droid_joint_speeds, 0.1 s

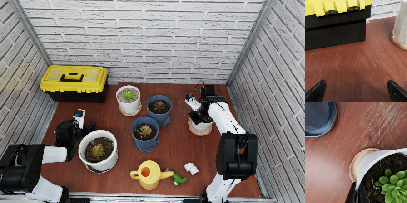R joints 0 100 79 -50 -7 -31, 397 -289 117, 32 11 -94, 51 -86 7, 5. L joints 2 90 22 44 5 10, 390 294 79, 91 -8 -41, -14 -98 -11, 95. Camera -108 -61 896, 62 0 -79, 1 -100 1

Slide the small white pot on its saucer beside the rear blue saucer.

[0.31, 0.13, 0.14, 0.03, 0.10, 0.29, 1.00, 0.00, 0.00, 0.00, 0.00, 0.00, 0.00, 0.00]
